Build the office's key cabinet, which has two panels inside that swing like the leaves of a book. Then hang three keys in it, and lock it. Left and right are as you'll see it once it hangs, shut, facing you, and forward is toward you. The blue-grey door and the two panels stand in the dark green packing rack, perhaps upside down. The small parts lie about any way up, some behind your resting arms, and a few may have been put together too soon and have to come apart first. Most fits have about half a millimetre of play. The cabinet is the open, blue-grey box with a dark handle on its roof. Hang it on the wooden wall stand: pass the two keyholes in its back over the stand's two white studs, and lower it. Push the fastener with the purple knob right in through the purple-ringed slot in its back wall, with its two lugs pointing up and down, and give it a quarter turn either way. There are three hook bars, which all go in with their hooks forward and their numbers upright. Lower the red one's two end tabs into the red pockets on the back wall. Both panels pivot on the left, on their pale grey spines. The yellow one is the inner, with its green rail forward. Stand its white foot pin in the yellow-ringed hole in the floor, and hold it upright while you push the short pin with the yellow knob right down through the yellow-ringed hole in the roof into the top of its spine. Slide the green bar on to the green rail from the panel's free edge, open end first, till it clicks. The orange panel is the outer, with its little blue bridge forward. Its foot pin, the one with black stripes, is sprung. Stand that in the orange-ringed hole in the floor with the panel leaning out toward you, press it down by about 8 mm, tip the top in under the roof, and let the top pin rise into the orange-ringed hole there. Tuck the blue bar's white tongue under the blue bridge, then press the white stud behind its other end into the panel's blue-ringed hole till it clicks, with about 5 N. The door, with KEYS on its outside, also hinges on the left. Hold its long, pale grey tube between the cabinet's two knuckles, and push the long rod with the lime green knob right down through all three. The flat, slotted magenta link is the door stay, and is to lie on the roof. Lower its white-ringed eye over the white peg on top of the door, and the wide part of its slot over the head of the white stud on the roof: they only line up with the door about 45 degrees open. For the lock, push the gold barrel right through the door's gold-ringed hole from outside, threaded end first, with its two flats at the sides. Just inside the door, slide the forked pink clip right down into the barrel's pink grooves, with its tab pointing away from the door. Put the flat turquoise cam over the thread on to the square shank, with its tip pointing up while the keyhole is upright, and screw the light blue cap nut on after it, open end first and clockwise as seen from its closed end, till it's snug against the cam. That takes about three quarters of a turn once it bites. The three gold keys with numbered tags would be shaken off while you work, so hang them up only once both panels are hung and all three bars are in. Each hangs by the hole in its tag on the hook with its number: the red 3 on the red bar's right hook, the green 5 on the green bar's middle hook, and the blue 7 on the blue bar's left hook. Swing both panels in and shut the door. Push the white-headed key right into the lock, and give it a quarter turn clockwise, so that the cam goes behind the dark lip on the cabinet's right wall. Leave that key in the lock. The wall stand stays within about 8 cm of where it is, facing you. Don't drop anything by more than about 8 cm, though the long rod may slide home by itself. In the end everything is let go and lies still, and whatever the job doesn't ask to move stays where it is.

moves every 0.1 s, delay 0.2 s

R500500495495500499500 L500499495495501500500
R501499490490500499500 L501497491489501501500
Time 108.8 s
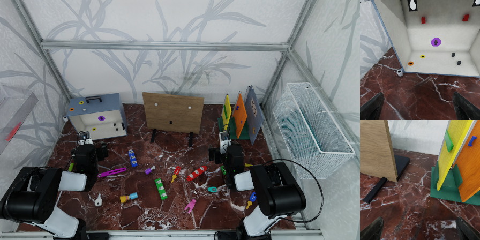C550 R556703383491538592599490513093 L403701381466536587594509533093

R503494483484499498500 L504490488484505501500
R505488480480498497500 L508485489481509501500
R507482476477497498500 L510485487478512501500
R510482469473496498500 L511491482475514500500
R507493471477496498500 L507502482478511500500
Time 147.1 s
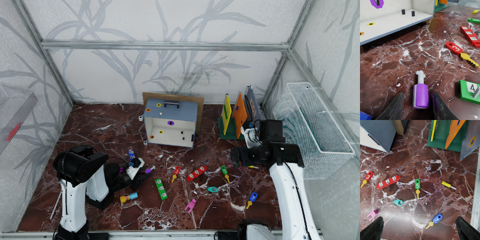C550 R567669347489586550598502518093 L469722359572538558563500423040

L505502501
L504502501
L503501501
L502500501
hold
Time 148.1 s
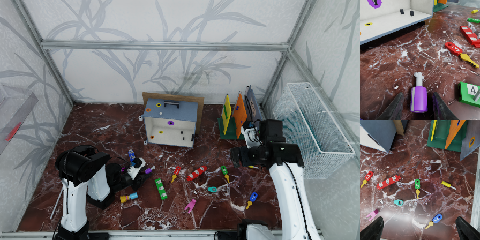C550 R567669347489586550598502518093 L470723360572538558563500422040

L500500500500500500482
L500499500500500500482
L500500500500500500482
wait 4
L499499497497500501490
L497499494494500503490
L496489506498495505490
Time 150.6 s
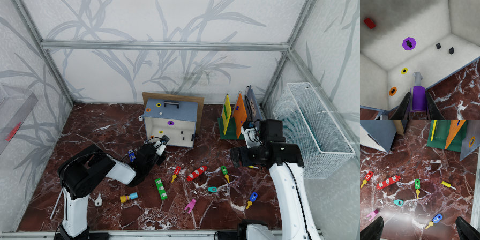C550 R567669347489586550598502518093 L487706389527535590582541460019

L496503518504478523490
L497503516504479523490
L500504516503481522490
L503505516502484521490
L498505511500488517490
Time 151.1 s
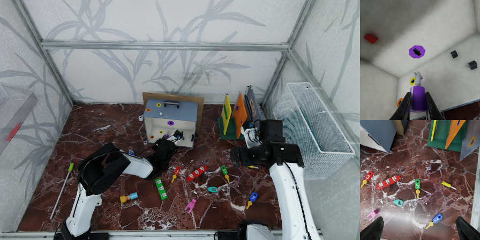C550 R567669347489586550598502518093 L492705397499530595577560481019

L495505511499492512490
L494506512499494508490
L498505515500496506490
L499505515500497505490
L496505513499497504490
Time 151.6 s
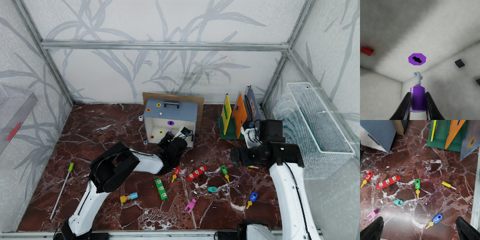C550 R567669347489586550598502518093 L496705402489527596572568489019

L494503511499497504490
L493503511499497503490
L493504511499498503490
L493505512499498503490
L494505513499498503490
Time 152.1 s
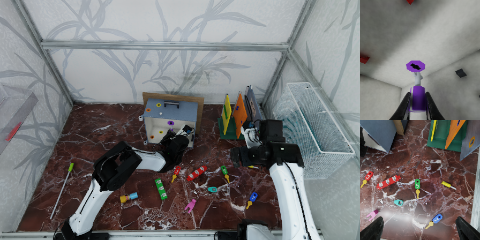C550 R567669347489586550598502518093 L496705405488527596572568490019

L495504510499498503490
L496504507499499503490
L496504504498499503490
L496505504498499503490
L496505504498499503490
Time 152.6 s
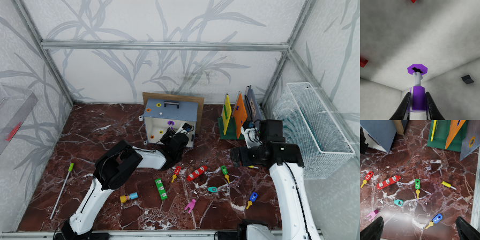C550 R567669347489586550598502518093 L496705407487526596572569491019

L496504504499499503490
L496504504
L497503502
L498502501
hold
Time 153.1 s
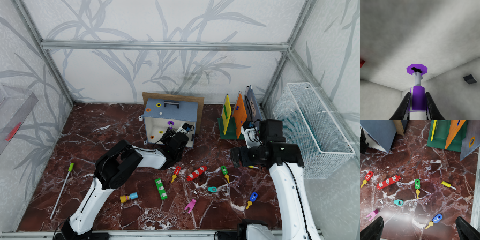C550 R567669347489586550598502518093 L495707408486527595570570491019

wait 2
L500498501
L500497502500498500490
L500498502
hold
L498502500
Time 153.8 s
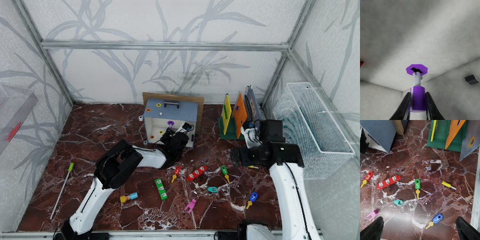C550 R567669347489586550598502518093 L495706409485527595570571491019

L498503499
L498502499
hold
hold
hold
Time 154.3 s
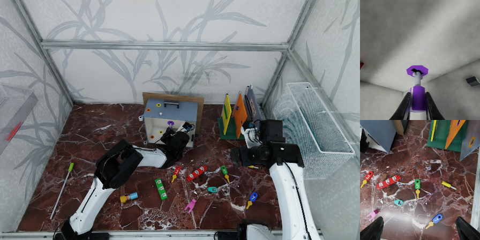C550 R567669347489586550598502518093 L495706409484527595569571491019

hold
L500500503
L501500505
L501500508
L501500510
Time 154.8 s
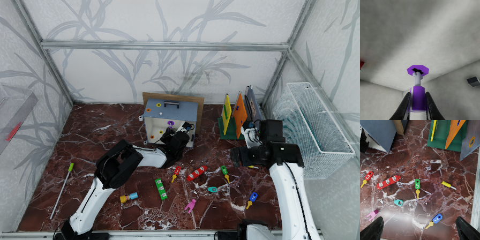C550 R567669347489586550598502518093 L495706409484527595570571492019

L500500508
L501500508
L501499509
L501500508
L501499509
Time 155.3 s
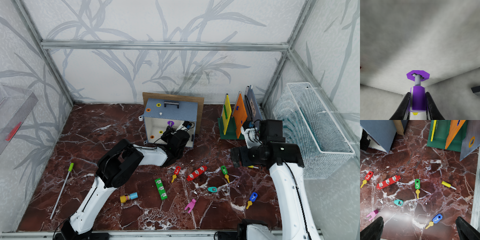C550 R567669347489586550598502518093 L495706412483527595570571493019

L501499509
L501500508
L501499509
L502499510
L501499509
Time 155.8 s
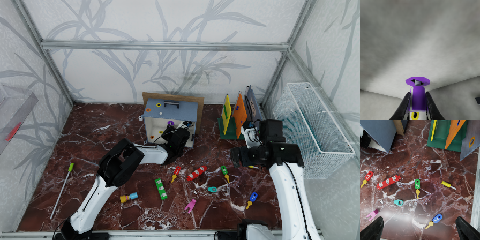C550 R567669347489586550598502518093 L495706414483527595571570493019

L501499506
L501500503
L501500503
L501500503
L501499503
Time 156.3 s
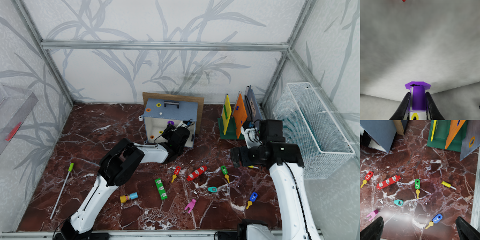C550 R567669347489586550598502518093 L496706415483527595571570493019

hold
hold
L500500500
hold
hold
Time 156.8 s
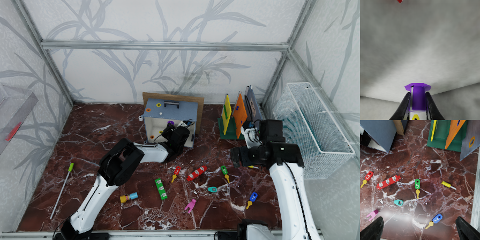C550 R567669347489586550598502518093 L496706416483527595570571492019

hold
L500500501499500493490
L499499501499500486490
L499498501498500480490
L499498501497501477490
L499498501496502474490
L499498501496503472490
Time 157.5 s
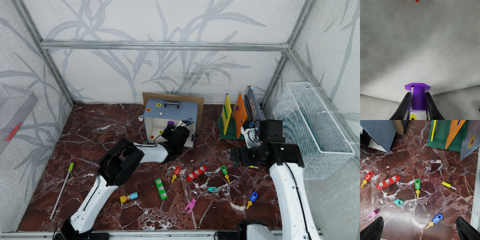C550 R567669347489586550598502518093 L496706416484529595577563494019

L499498501496503472490
L499498501496502471490
L499498501496502471490
L499498501496502471490
L499498501496502471490
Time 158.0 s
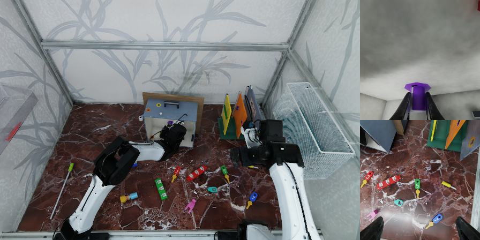C550 R567669347489586550598502518093 L495706416494535594592538491019

L500498501497502471490
L500498501497502471490
L500497501497502470490
L500497501497502477490
L500497501498501484490
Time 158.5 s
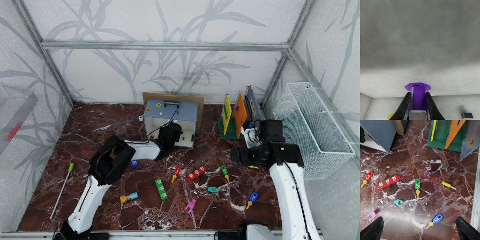C550 R567669347489586550598502518093 L495706416506538592599510490019

L499497501499501490490
L499497501499501492490
L499497501499502493490
L499497501500502493490
L499497501500502493490
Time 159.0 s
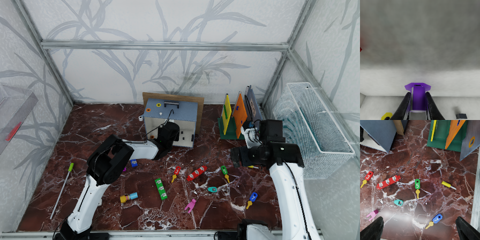C550 R567669347489586550598502518093 L495706416508539592599502490019

L499497501500502494490
L499497501499502494490
L500499501500501498490
L500500500500500501490
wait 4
L500500500500500500514
L500500500500500500513
L500500500500500500511
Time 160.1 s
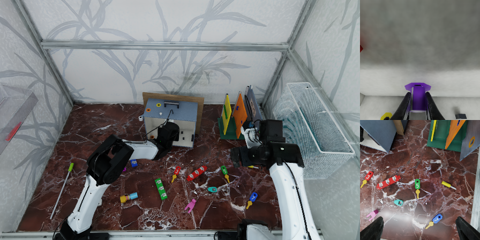C550 R567669347489586550598502518093 L495706416509539592600501490020

hold
L503500498
L503500498
L503500498
L502500499
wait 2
L502500498500501505500
L503500497500503509500
L502500498501502515500
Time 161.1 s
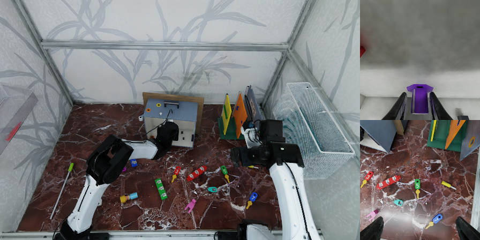C550 R567669347489586550598502518093 L495706416509539592599501490031

L501501498501501520500
L499502498502499523500
L496503498502499525500
L493504498502498526500
L493503499502498527500
